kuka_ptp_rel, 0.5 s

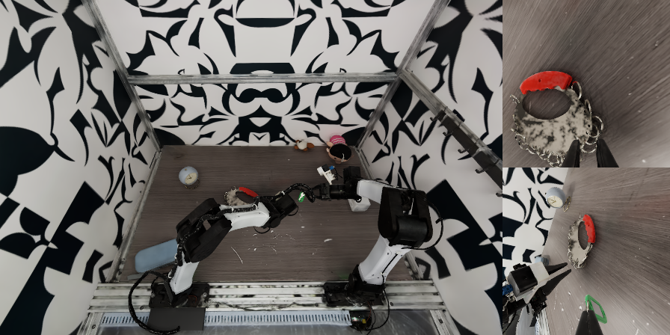R joints -6 106 59 -27 -66 -9, 362 -191 116, 22 90 -38, 36 -43 -82, 1. L joints -56 116 76 -31 -35 -5, 314 6 59, 61 12 -78, -54 -66 -52, 12. Camera -116 62 885, 62 -1 -78, -1 -100 1

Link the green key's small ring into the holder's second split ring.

R: GRIP(0.0)
L: PTP_REL {A1 1.54, A2 2.32, A3 -0.34, A4 3.60, A5 0.47, A6 1.71}
L: GRIP(12.1)
